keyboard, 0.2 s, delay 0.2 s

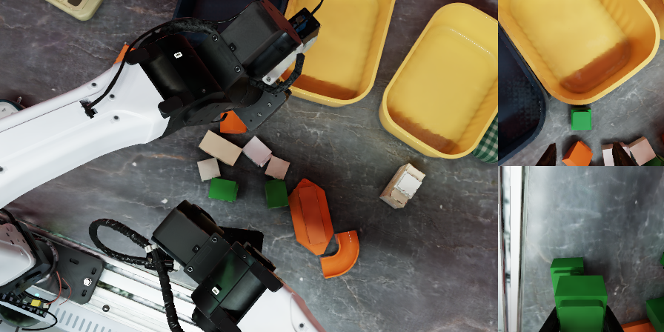R -9 682 -41, -2 100 4, 12 -4 99, 31. L 36 621 210, 38 88 29, 64 -2 -77, 46. Camera 743, 2 99 15, 100 -2 0

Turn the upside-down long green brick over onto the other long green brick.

R> x31
